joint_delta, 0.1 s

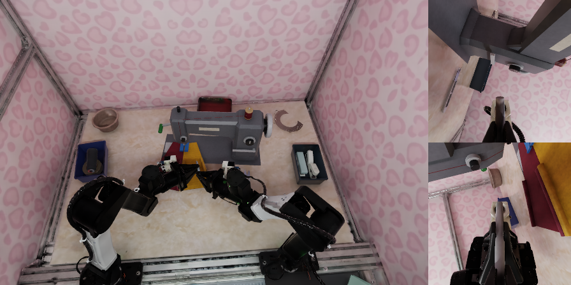R joints 40 89 26 50 -10 100, 294 -13 141, 61 76 -23, -30 -5 -95, 7. L joints -31 108 33 69 32 -103, 332 1 128, 46 -88 -10, 30 5 95, 7. Camera -137 -36 998, 55 -4 -83, -7 -100 0

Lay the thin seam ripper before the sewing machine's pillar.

R500497501496500500493 L500503500502500500528
